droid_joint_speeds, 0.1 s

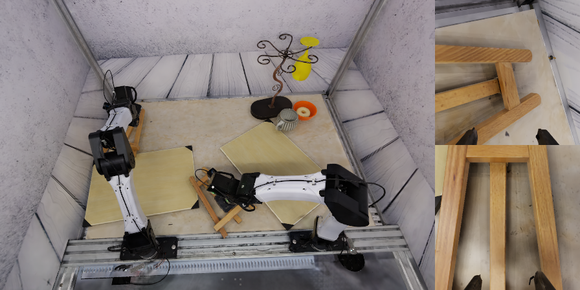R joints 69 97 60 -34 11 28, 161 24 66, 31 23 -92, 63 -78 2, 45. L joints 11 131 105 -26 -8 -62, 578 438 90, 59 24 -77, 79 -34 51, 48. Camera -149 44 891, 56 0 -83, -4 -100 -2

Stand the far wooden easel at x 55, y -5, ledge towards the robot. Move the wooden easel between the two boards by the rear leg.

[-0.01, -0.01, -0.01, 0.00, 0.01, -0.01, 0.54, 0.03, 0.21, 0.36, -0.27, 0.03, -0.14, 0.50]
